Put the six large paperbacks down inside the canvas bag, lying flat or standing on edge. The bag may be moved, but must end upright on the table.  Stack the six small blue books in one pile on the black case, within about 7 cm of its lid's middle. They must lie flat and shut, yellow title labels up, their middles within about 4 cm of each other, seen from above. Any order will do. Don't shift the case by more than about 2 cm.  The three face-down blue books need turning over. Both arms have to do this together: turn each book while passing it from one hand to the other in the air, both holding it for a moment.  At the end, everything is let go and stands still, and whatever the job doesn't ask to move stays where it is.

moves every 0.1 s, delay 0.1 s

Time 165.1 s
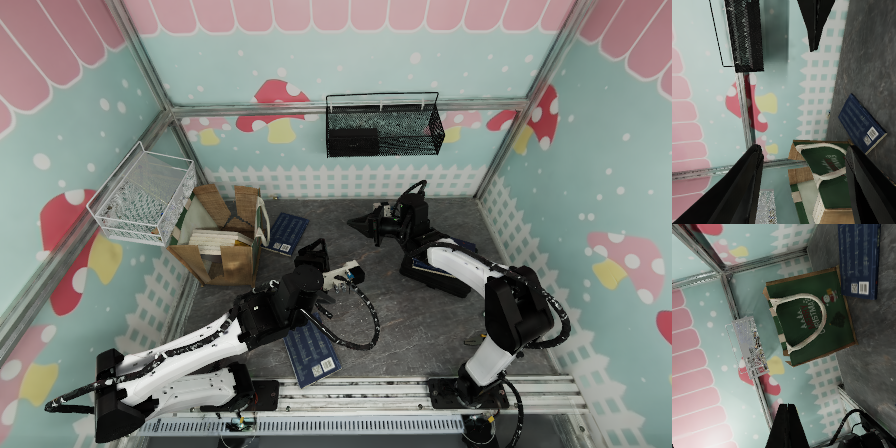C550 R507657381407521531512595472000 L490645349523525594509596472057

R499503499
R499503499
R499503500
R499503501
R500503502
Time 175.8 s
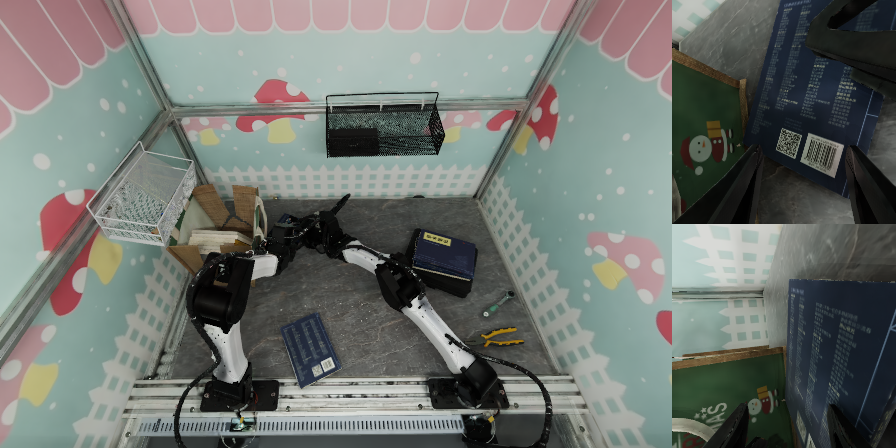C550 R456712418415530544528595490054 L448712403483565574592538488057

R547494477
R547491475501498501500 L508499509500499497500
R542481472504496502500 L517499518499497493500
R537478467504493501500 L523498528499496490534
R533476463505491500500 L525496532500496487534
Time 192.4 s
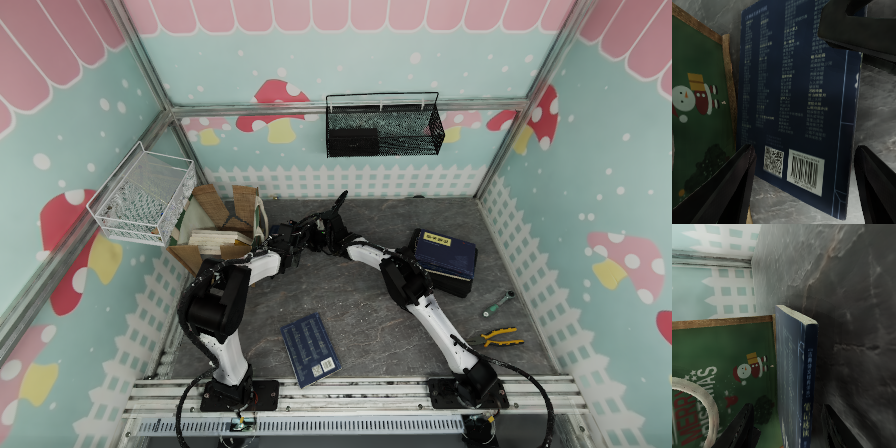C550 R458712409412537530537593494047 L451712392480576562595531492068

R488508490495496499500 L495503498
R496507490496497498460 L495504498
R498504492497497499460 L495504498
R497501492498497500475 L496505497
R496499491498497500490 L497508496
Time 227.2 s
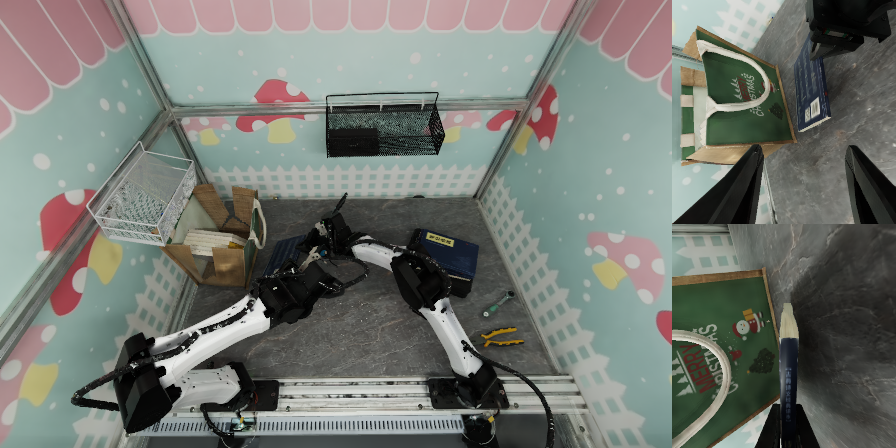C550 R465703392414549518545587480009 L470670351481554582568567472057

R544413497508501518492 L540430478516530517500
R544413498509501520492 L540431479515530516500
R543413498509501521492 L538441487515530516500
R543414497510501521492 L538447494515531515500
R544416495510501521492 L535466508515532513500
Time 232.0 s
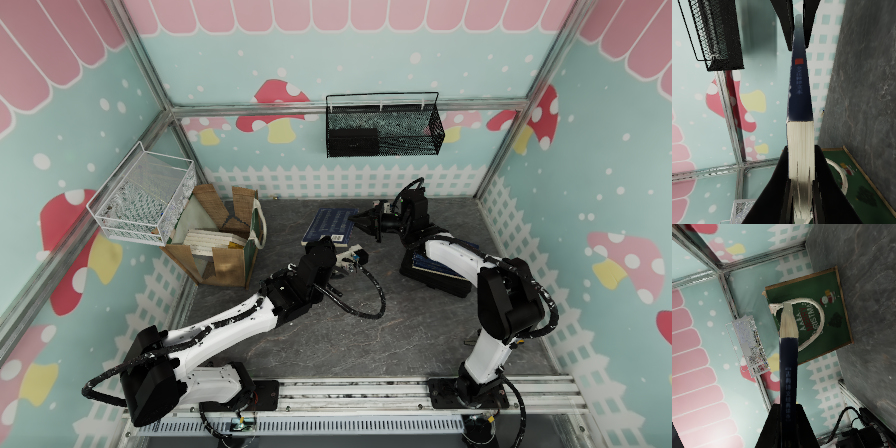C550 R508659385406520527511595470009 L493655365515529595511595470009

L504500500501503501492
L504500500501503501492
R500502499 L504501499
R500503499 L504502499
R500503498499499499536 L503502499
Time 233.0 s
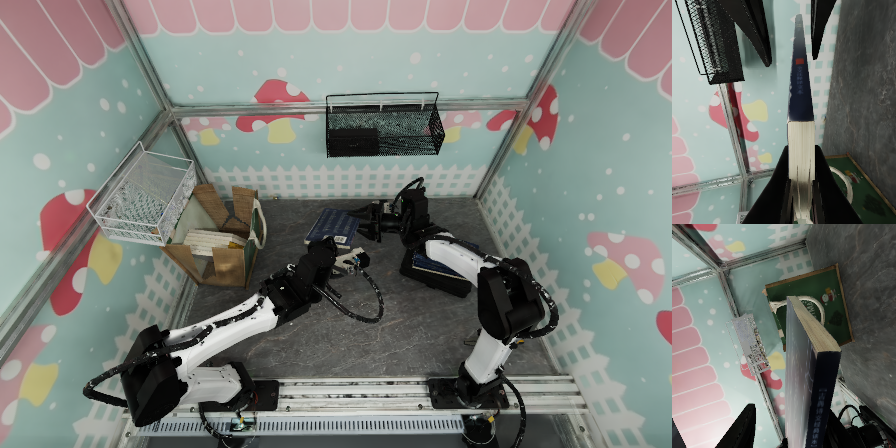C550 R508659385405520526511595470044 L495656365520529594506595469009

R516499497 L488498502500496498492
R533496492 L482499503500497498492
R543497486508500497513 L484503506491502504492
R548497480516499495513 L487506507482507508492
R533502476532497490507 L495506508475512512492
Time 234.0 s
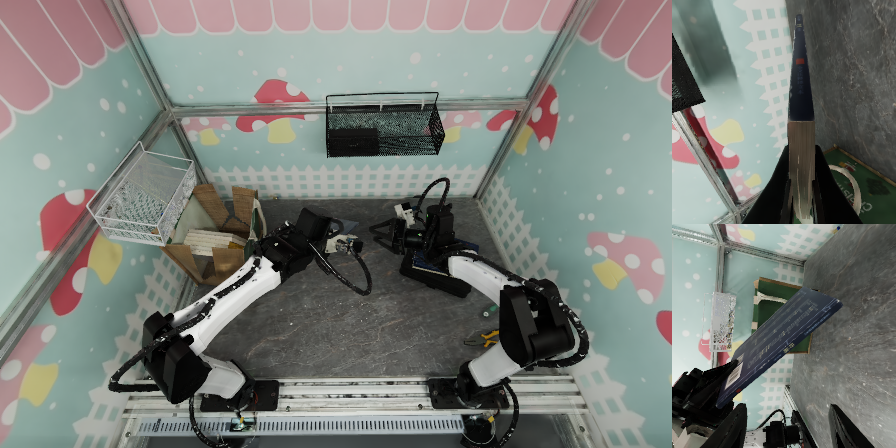C550 R525666376408523533530594519056 L491658374522563574486577438009

R513506489564497480500 L497525490463519519492
R513506489565497481500 L496524488463519518492
R509507491565497481500 L493521483471514514492
R506506494565498481500 L490518477479510509492
R495505502565498482500 L489513473485507506492
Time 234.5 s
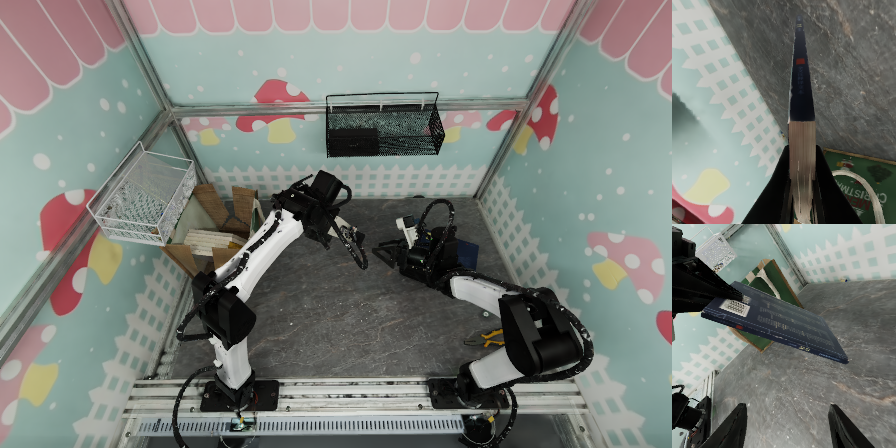C550 R528674370410519540543557570056 L494662379519586547464550421009

R485507508564498482500 L492505480490505503492
R474513513562499482500 L494501486494503501492
R470513513561499483500 L495499490495502500492
R481503510546501489500 L496499492496502500492
R493491508531503495500 L497498494
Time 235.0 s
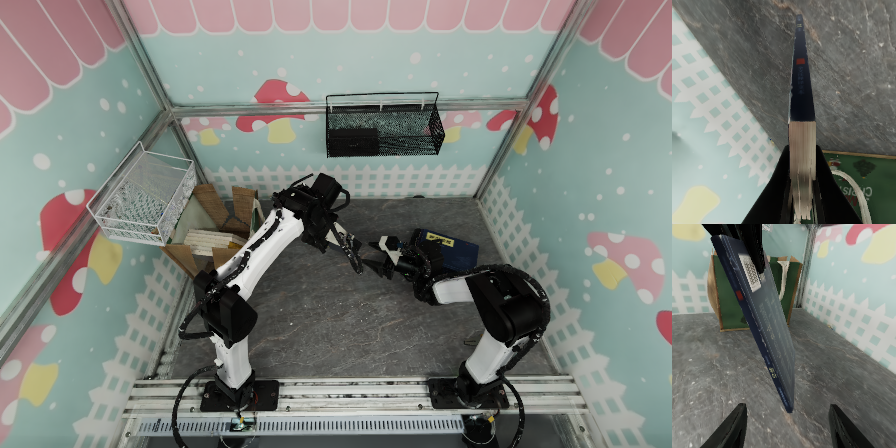C550 R520684372410509542540482590056 L491666373516592536458539418009

R501481506520504500500 L499499497
R502483504512503501500
R503490503506503501500
R503494502503502501500
R502496501
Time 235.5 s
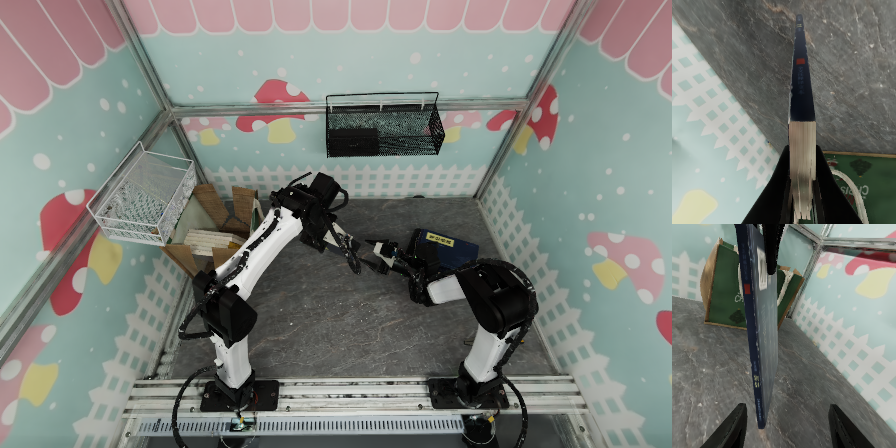C550 R518681374410503544540462583056 L491666372517593533457537418009

R501497500
hold
hold
hold
hold
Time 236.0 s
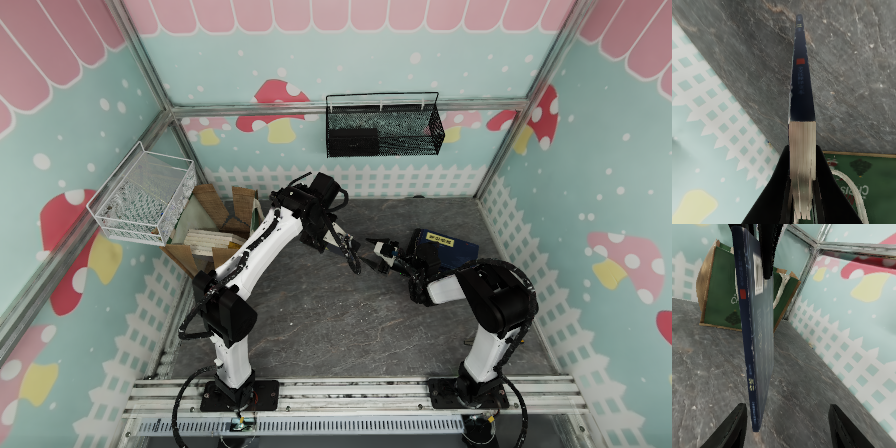C550 R519680374411501545541460582056 L491666372517593533457537418009

R492504493497502500500
R484508488496504499500
R478510486495505499500
R476510488494505499500
R481508500495506499500
R484507508496505499500
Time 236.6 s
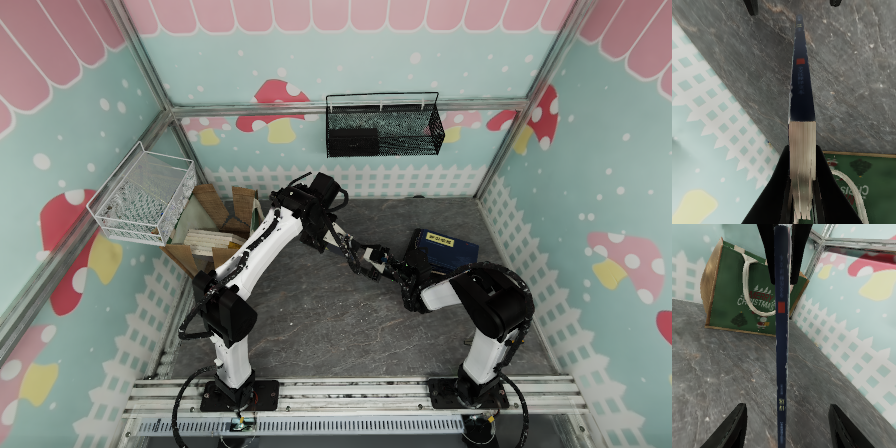C550 R511682370412503547542462582056 L491666372517593533457537418009

R485506514496504499500
R482506517497503499500
R487512512495502499460
R492515506495501498460
R497515503495501498463
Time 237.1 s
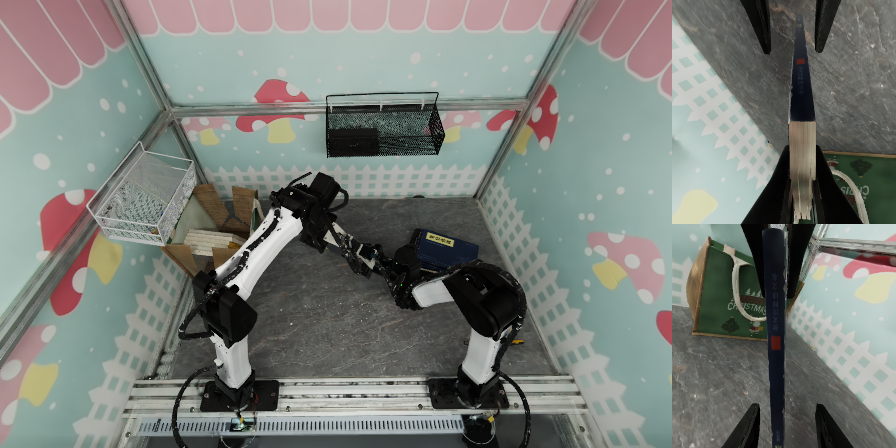C550 R505680373413502550546461580027 L491666373517593534457538418009

R498513503495501498483
R499512503496501499492 L498501497
R499512503495501499492 L498501497
R499512503496501499492 L498501498
R500511503496501499492 L499501498
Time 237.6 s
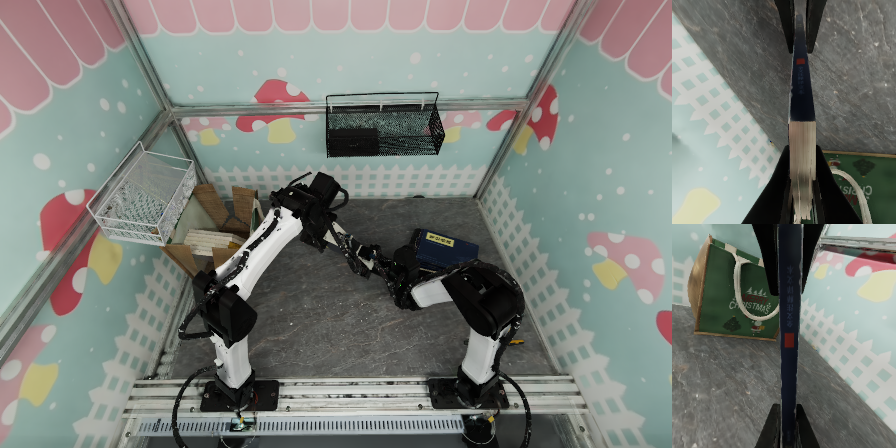C550 R505681373413502550545461580009 L491665373517592535456539419009

R501510503496501498492 L500501498
R501510502496501498492 L501500498
R502509502496501498492 L502500498
R502509502496501498492 L502500498500499499538
R502509502497501498492 L501500499500499499538
R501505501 L500500499500500500527
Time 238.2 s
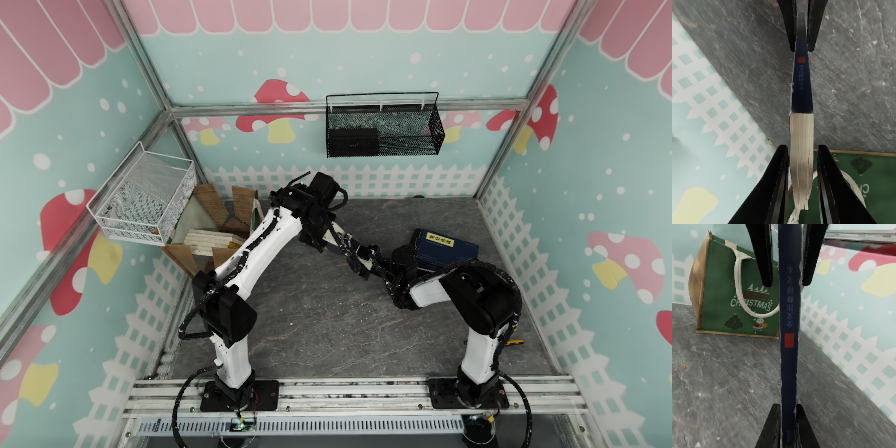C550 R504685373414507550545465582009 L490665373516592535458538418032

R499484498506499503492 L500503500
R498472497510497506492 L500505500
R497471497510497506492 L500505500
R505471492510498506492 L497492495
R513474488508498506492 L495480490
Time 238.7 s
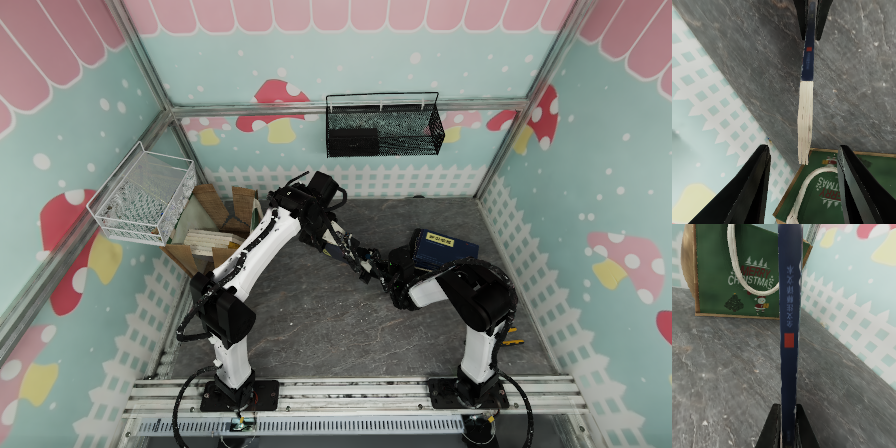C550 R505690374415513551545468583009 L490664373517592535459539418046

R531474479498502511492 L493467486
R544474473489506516492 L491461483
R548469480479513527492 L492478485497501503500
R545464492473518536492 L494498488495501504500
R538463509469523544492 L497514493493501505500
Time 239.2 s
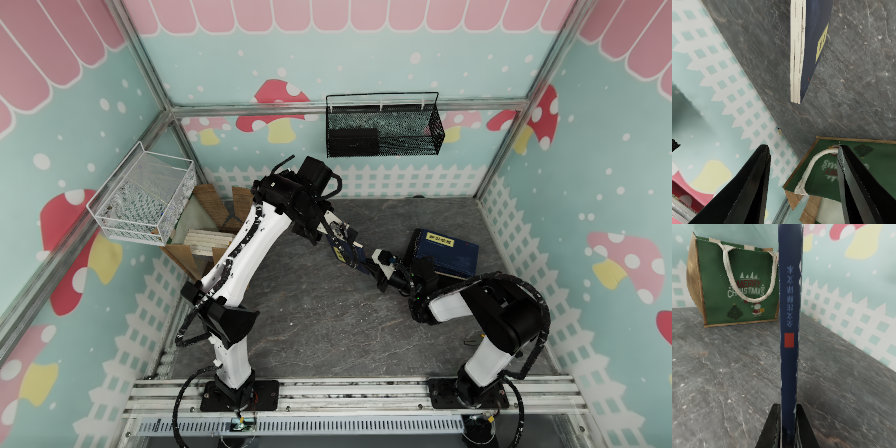C550 R520685366419509558556487582009 L488649369520589540460545420046

R538465519466527547492 L499515496494501505500
R538467525464529549492 L500513498495501504500
R540469526464531550492 L501513499496501504500
R542474526462531550492 L501509500497501503500
R542478528461532550492 L500504500
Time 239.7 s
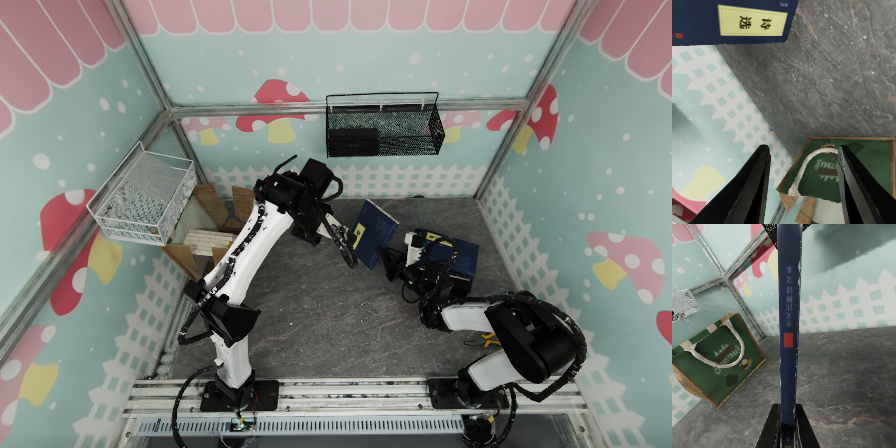C550 R533673371440500580568552551009 L488652368517592535459539418046

R550484523464534549492
R558492517466537547492 L499498501
R568508506473537541492 L499497501
R571518498479537535492 L500497502
R571524492485535528492 L500497502
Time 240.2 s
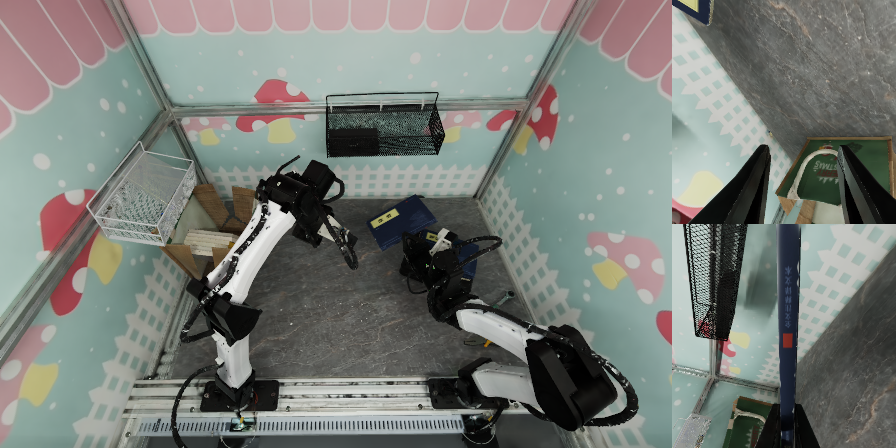C550 R552667378475511596534594499009 L488653368516593534457537418046

R570528486489533523492 L500498501
R569528483492532520492
R567524482494532518492
R546514488497523512492
R525506493499514507492
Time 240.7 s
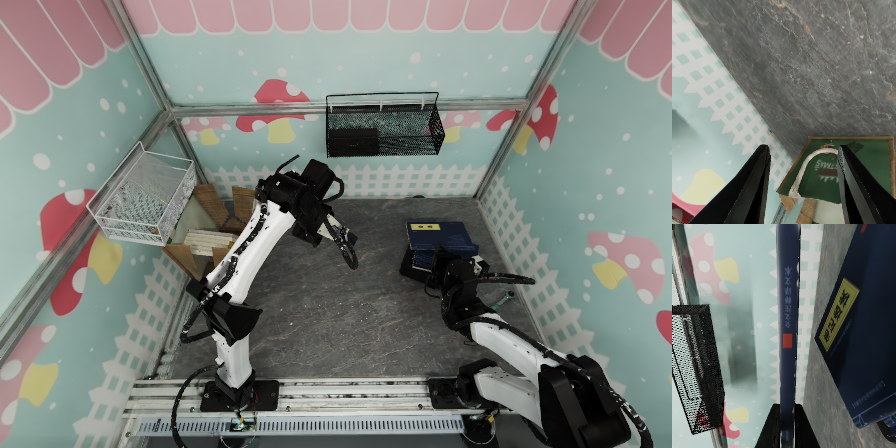C550 R576676373508521597504598478009 L488653368517592535457538418046

R509502498500506503492
R504501499
R503501499
R502500499
R502500499
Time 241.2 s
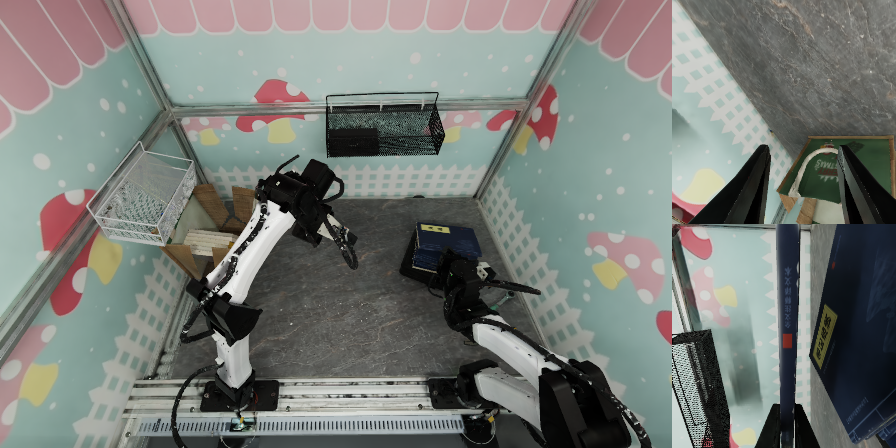C550 R583677372517523596495597477009 L488653368516592535457538418046

hold
hold
hold
hold
hold
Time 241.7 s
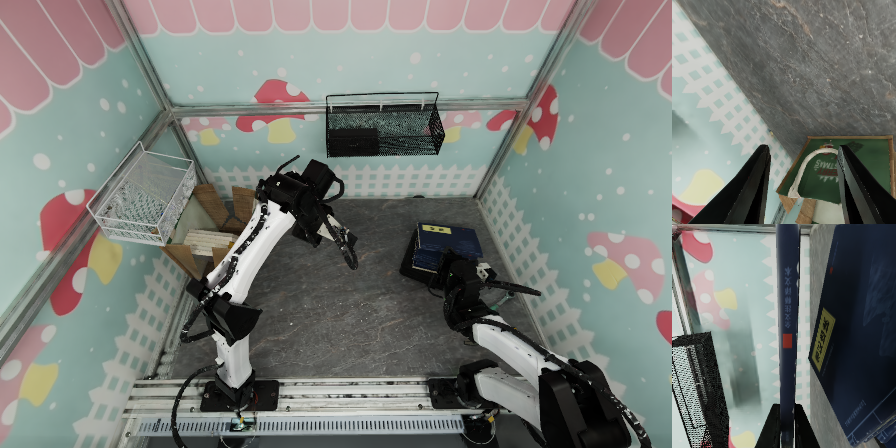C550 R583677372518523596495597477009 L488653368516593534457538418046

hold
R502508499
R504516498
R505522498
R505522500
R501514502
R498507504504498501492
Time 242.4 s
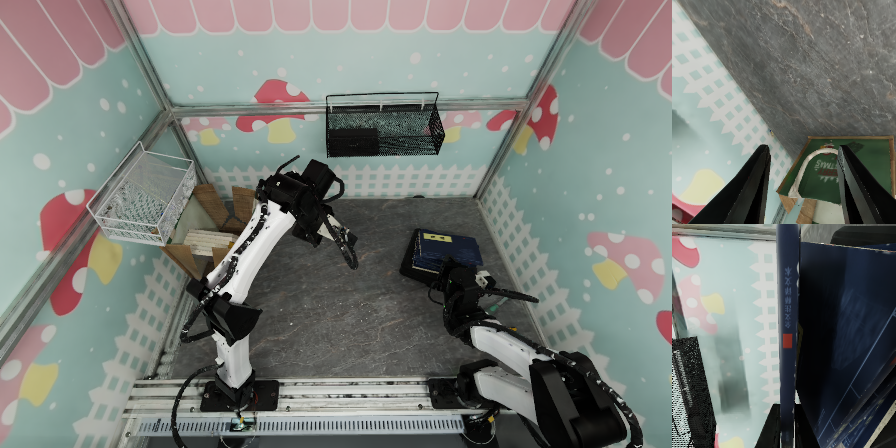C550 R586685369520526594496597474009 L488653368516592534457538418046

R497505503503498500532
R497507501502498500532
R496506492500498500524
R494506484
R494501478499499500520
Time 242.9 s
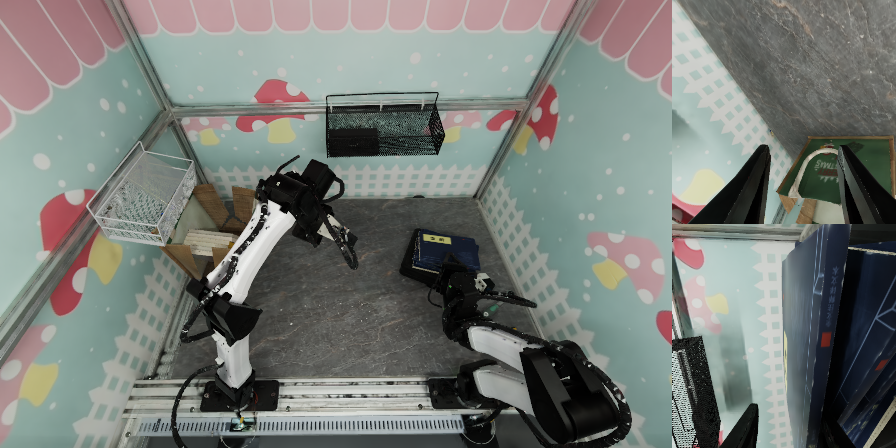C550 R586687369520522596495598479040 L488653368516592534457538418046

R493499476498499500520
R495492476495500499511
R497488476492501499500
R497488471489501498500
R496488468488502498500
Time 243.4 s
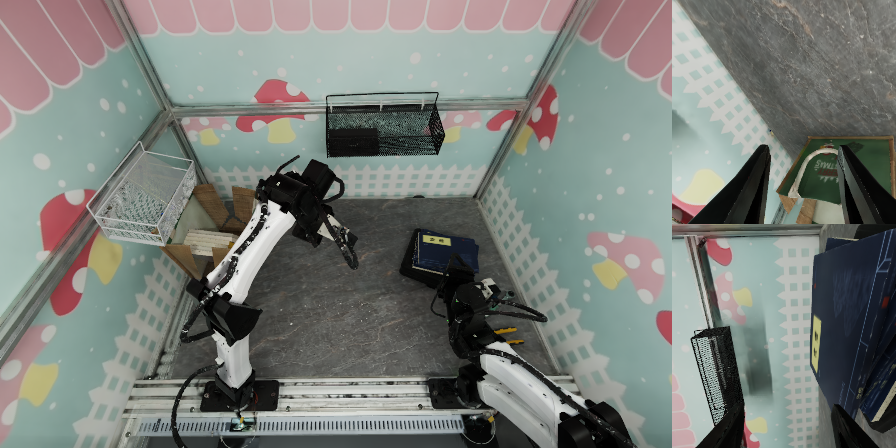C550 R583675360517512598494599488060 L488653368516592534458538418046

R495495462486502497500
R496502459485503495500
R502512471485504494500
R508519483487505493500
R512522493489506493500
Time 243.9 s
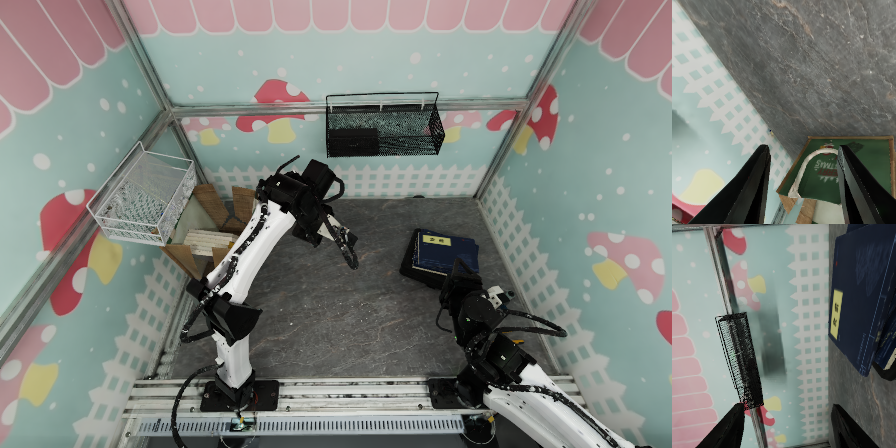C550 R577663347512513599490599488060 L488653368516592534458538418046

R508517496491504495500
R504513498493502497500
R502511499494501498500
R501508499495501498500
R501504500497500498500
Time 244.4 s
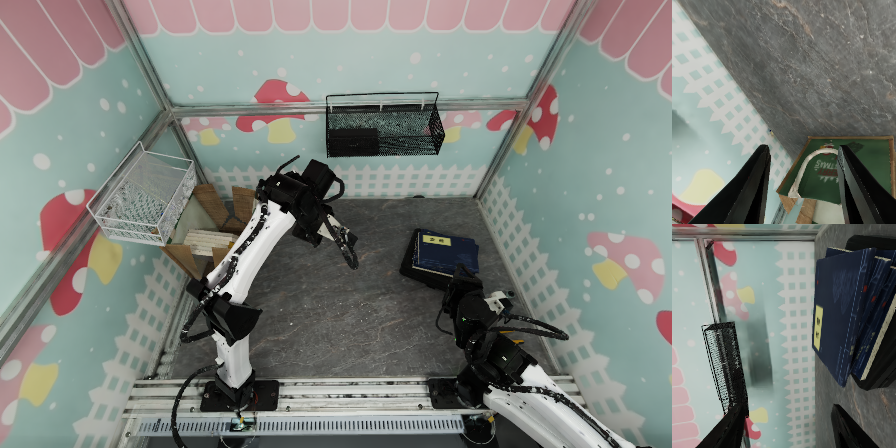C550 R580668346518520596494598481060 L488653368516592534458538418046

hold
hold
R498498500
R498498500
R498499500
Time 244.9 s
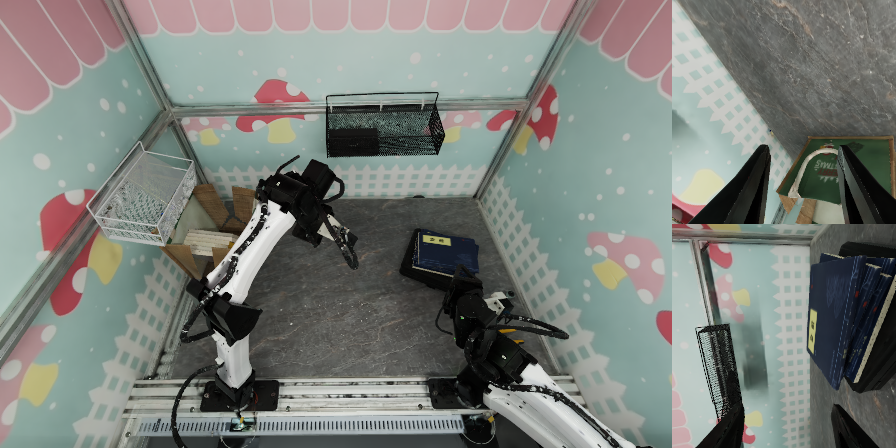C550 R581669345519522596495598479060 L488653368516592534458538418046

hold
hold
hold
hold
hold
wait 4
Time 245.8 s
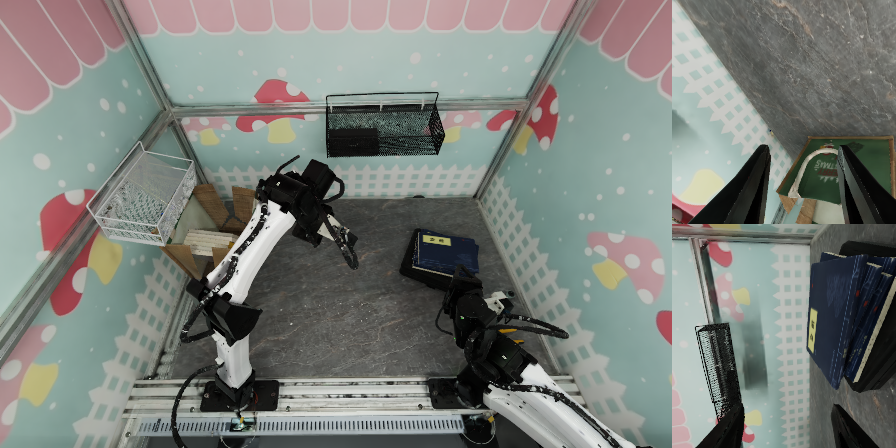C550 R581669345519522596496598479060 L488653368516592534458538418046

hold
hold
hold
hold
hold
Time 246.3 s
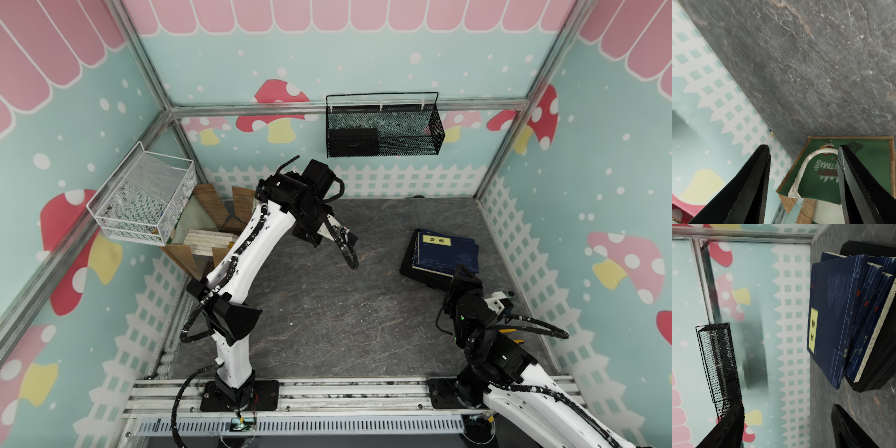C550 R581669345519522596496598479060 L488653368516592534458538418046

done
